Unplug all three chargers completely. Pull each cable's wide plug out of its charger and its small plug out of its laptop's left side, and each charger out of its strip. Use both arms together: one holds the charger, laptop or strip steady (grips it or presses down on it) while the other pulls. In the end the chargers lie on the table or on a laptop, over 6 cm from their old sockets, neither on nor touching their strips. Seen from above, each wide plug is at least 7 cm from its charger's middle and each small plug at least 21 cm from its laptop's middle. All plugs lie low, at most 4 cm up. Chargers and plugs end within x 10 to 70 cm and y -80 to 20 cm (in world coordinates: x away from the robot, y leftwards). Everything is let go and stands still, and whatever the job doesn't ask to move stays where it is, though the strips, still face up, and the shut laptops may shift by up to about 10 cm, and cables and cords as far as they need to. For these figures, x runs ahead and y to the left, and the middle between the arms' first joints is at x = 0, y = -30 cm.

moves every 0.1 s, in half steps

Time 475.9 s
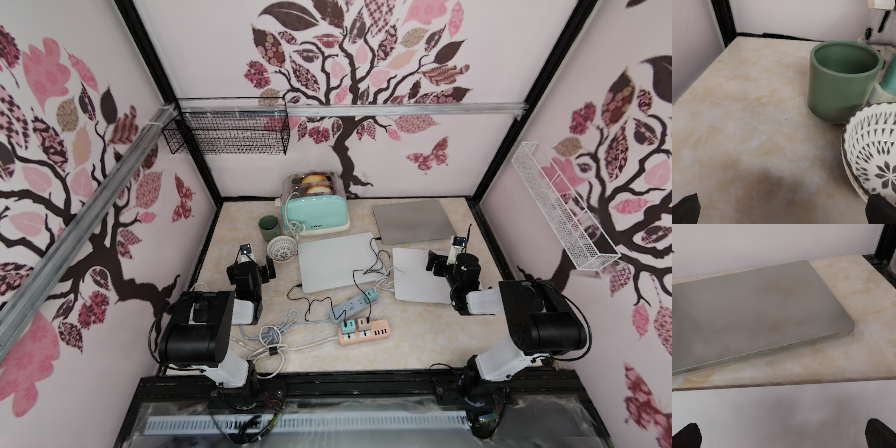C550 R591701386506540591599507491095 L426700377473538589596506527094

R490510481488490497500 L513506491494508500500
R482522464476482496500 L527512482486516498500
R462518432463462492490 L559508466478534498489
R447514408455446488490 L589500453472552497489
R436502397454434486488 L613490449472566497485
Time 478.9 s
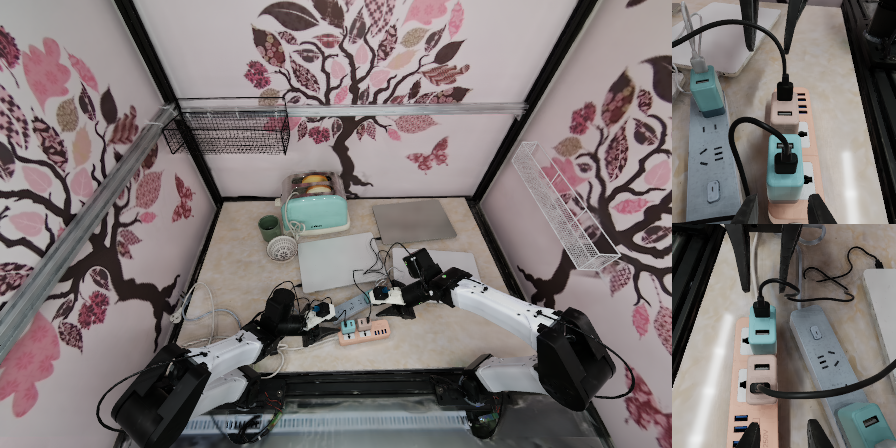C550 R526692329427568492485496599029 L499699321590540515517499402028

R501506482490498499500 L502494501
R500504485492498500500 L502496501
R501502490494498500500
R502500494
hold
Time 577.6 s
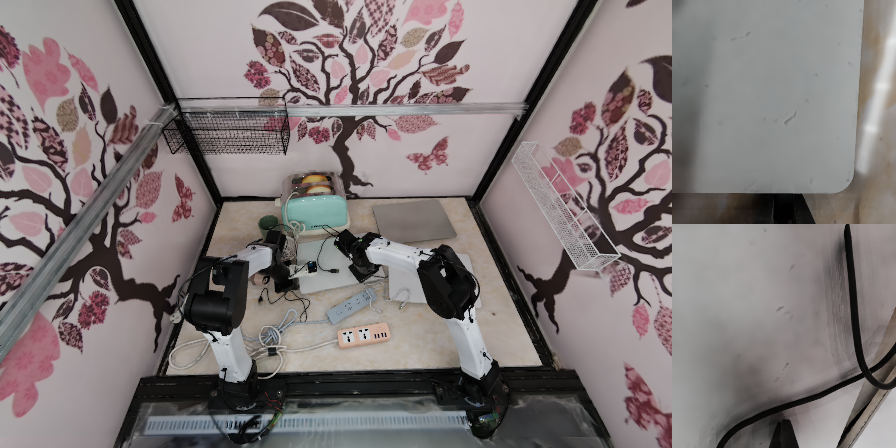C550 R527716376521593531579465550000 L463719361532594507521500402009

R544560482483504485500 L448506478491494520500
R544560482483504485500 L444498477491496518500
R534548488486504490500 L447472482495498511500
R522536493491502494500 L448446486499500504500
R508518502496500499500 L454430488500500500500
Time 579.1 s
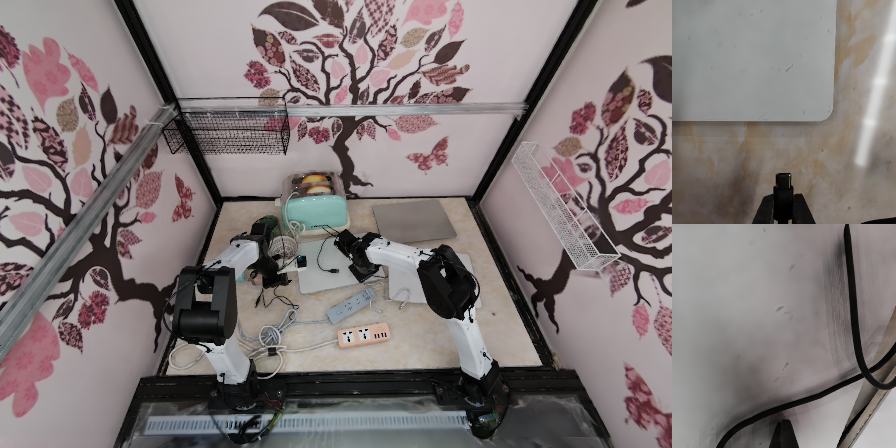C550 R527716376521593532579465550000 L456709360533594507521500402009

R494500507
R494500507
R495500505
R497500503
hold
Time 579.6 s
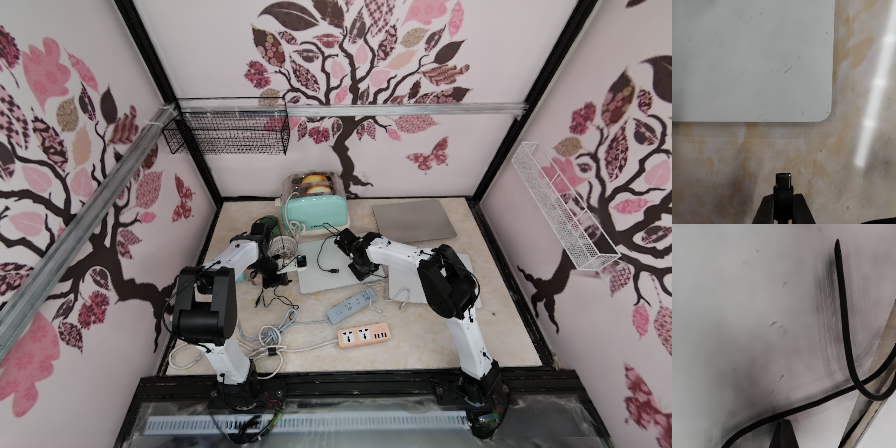C550 R526716377519592533580466548000 L456708360533594507521500402009

R500500494
R500500492
R500502492
R503494488494498498500 L491504494
R506486485493498496500 L483508487
R505466487495498497500 L460518471
R505448489 L443528456502502501500
R501442498500498500500 L447540459
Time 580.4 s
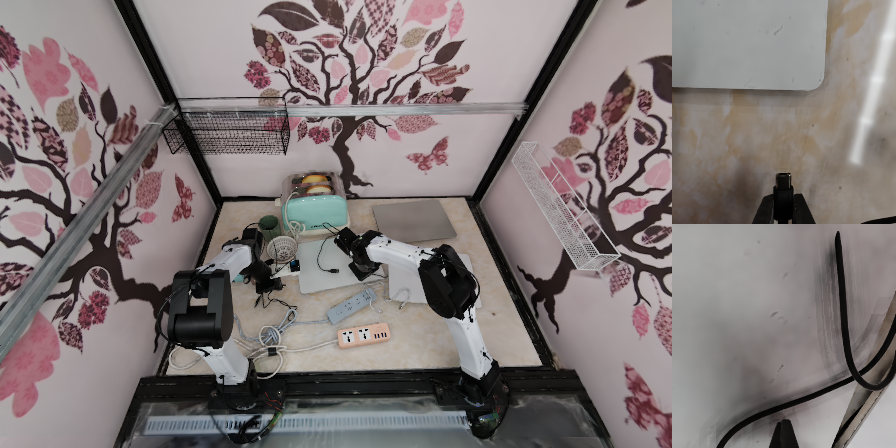C550 R526714377520593531580466549000 L449711356533594507523499403009

R498442501 L459546473506506502500
R498452499 L483546485504506501500
R501458498 L495544488
R502464499 L498532493
R502466499 L500524494
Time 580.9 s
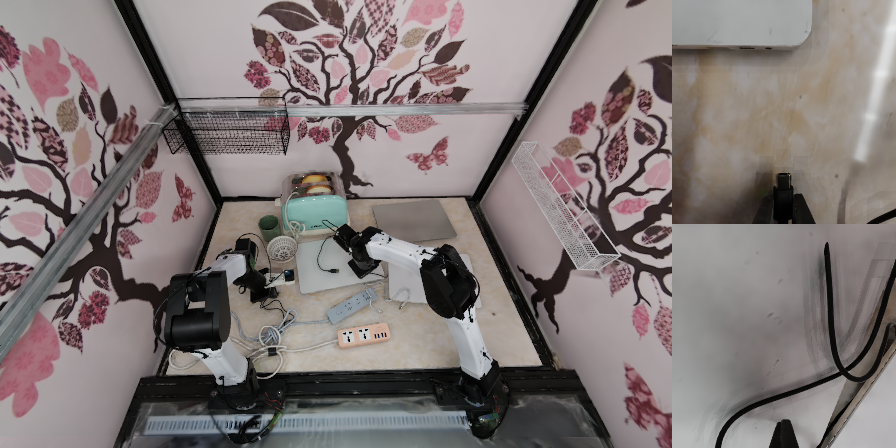C550 R526712377520593530580467550000 L446716352533594508521501402009

R500466500 L499518496
R500466500 L500518494
R499468502 L498518491
R499472502 L499518489494502498500
R499476502 L499516489494502498500
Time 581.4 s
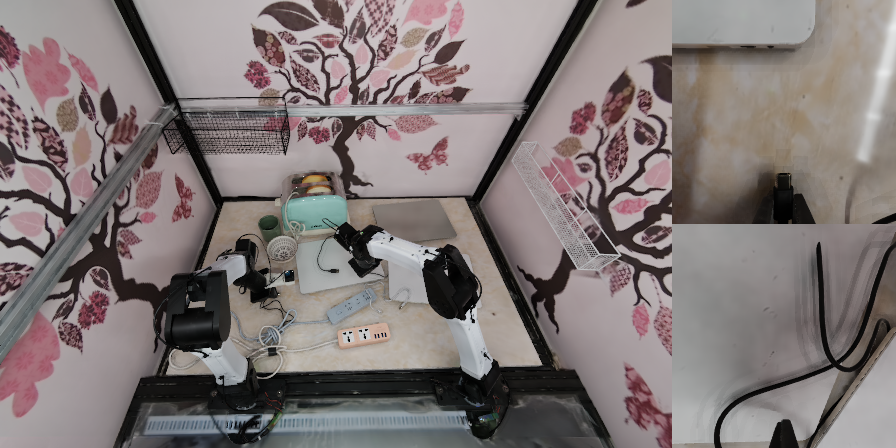C550 R526709376520593531580467550000 L446717353533594509521502402009

R499484502 L500512494
R499496502 L501506496
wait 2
R499504502
R499504502
R501504502
R502504501
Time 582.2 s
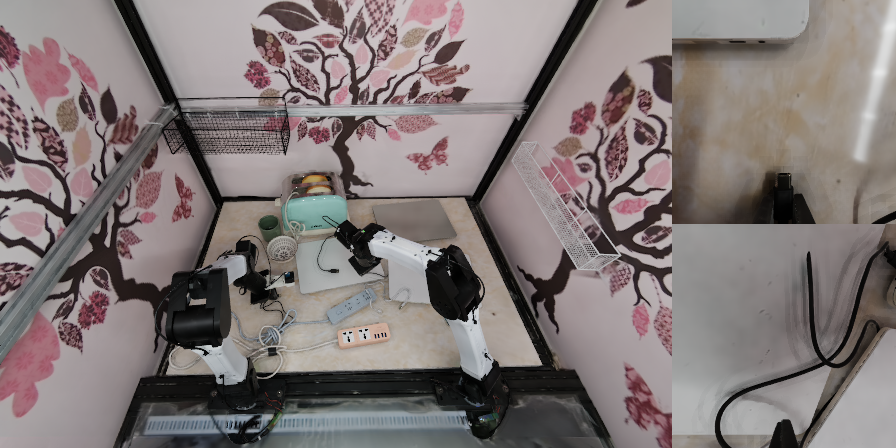C550 R526707377519593532580467550000 L446719352533594507520500402009

R502506501
R500506500
R500506500
R500506500 L501500498500500500516
R500506500 L501500498498500499516
R506500510505506505500 L499484489494500500511
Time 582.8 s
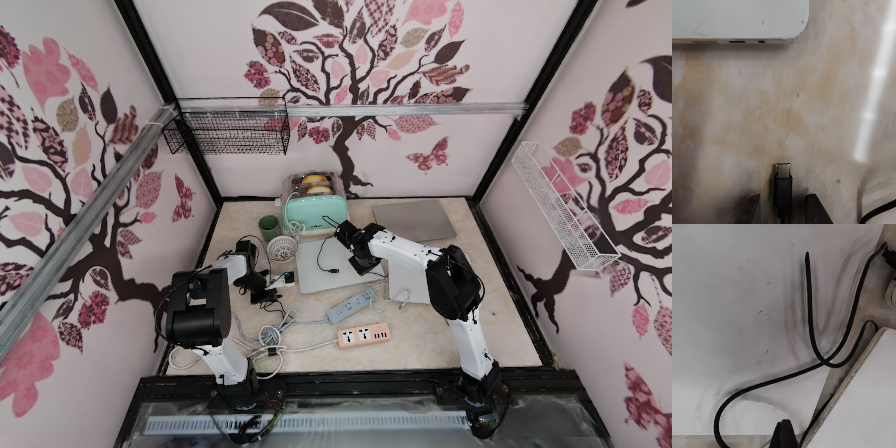C550 R526707377519593532580466550000 L446719352533594507520500402025

R513494520508510510500 L499470481490498499500
R536484536516520519500 L508432502497496497500
R562470549521530524500 L519396530507492496500
R582454558525536529500 L562370564516482488500
R586444566528540534500 L600364576516472479500
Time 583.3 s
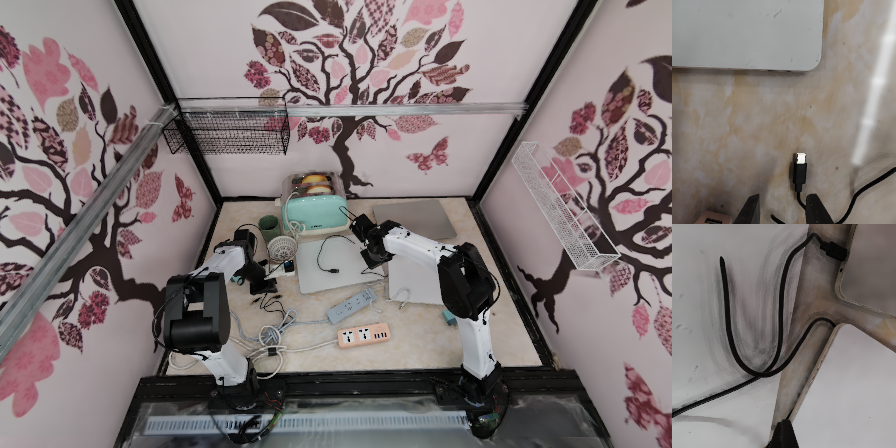C550 R538705384518591537588469535000 L450706357535593510524502403025

R596454568525540531500 L637378585514470471500
R602468568518538527500 L645390593515468467500
R606486569511534520500 L648414607515474467500
R607496567509530515500 L649438617516482469500
R603502566504524509500 L649474619515494473500
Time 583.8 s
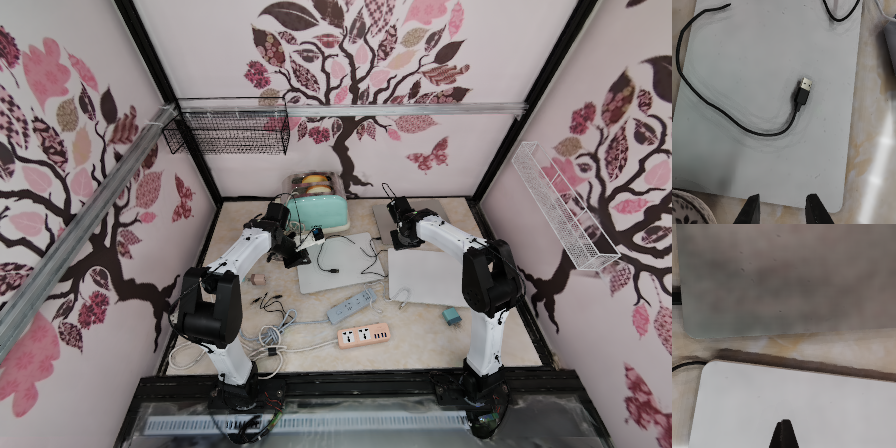C550 R563700397520589540597475507000 L478691375549585521534504406025

R600506569502520507500 L647492617517504475500
R599516573499518504500 L645502616518512478500
R603526566493516502500 L644504614520516480500
R604530562491516502500 L646504614523520481500
R603530558489516501500 L649502611525522482500
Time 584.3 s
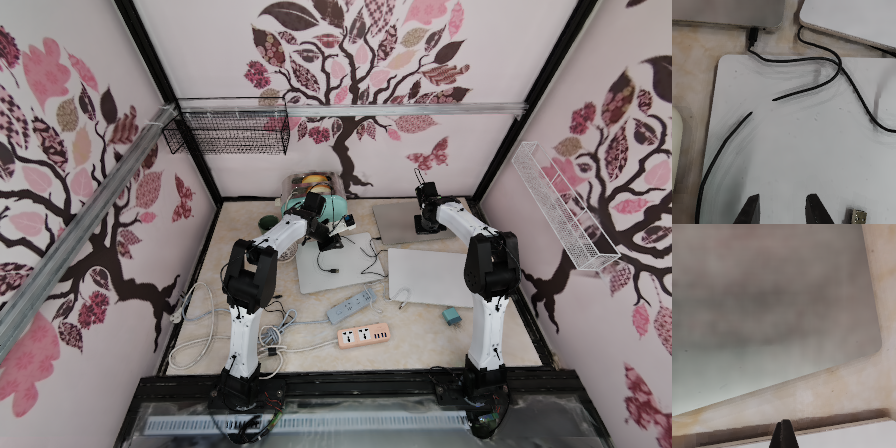C550 R587701413527589538596475491000 L505698395559578520524506403025

R582548544484512498500 L641504603523522481500
R560566532479510494500 L632508590521520483500
R527572515479506493500 L616516569518516486500
R509566504481504493500 L606522554515514489500
R499542496489500495500 L591532532510510492500
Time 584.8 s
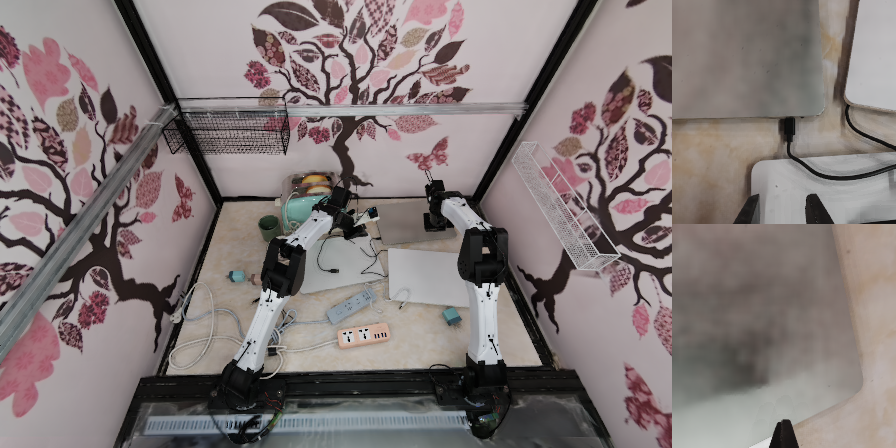C550 R598711419532591527595470486000 L528705413568570521514516402025

R497518497495500497500 L580540517507506496500
R494508498 L561538503
R492508498 L550528505
R492508500 L535508507
R492508500 L522494510505496497500
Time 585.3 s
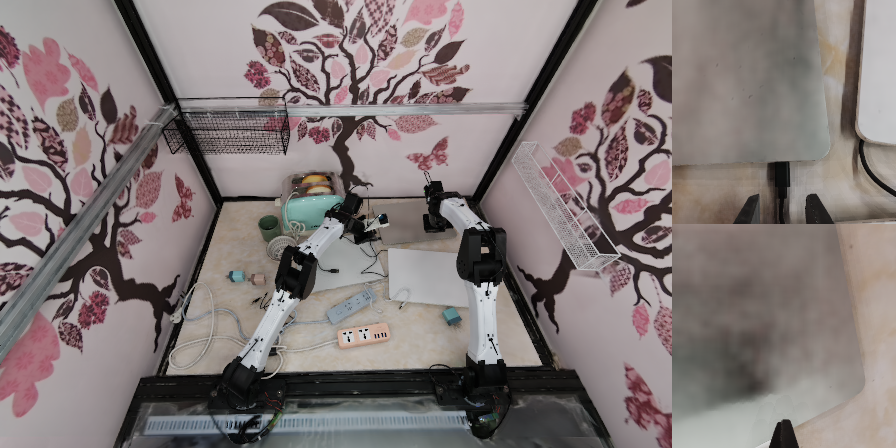C550 R598712419534590527594469487000 L537714413569570519511515402025

R494508500 L514488508504496499500
R496508499 L512486509506496500500
R500508500 L512486509506496500500
R500506500 L511490507506496500500
R500504500 L511490507506496500500
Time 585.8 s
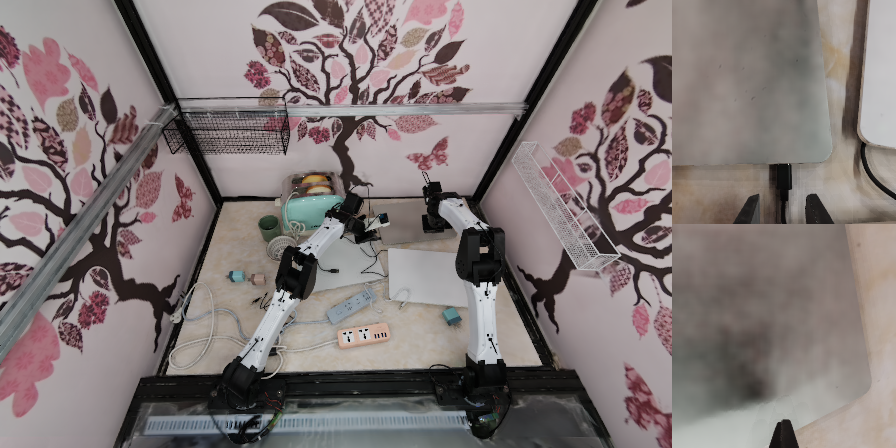C550 R597712419533591526594469487000 L537713413569570520512516402025

L511490507507498498500
L507492506
L501494504
L498494501
L498492501
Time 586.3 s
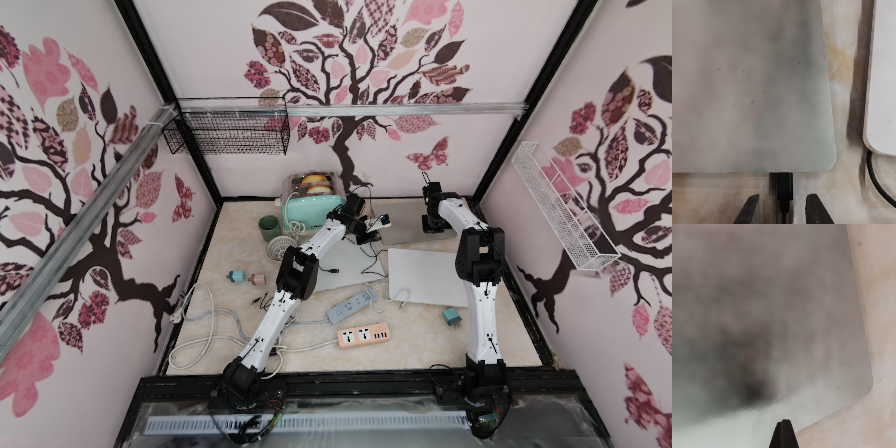C550 R597713419533591526594469487000 L538715413569569521513517402025

L499482502
L501476504
L501476504
L499478502
L499478502
